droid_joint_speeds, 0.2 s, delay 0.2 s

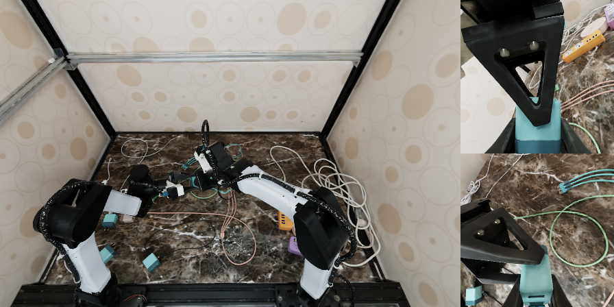R joints 42 105 82 -26 -13 18, 344 48 159, 33 58 -74, 54 -76 -36, 26. L joints -13 110 39 63 64 54, 352 70 144, 23 -97 -6, -67 -11 -73, 42. Camera -60 -58 798, 64 -1 -77, -1 -100 0

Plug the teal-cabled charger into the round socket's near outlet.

[0.00, -0.07, -0.02, -0.06, 0.01, 0.00, 1.00, 0.21, -0.16, -0.11, -0.13, 0.21, 0.02, 0.26]
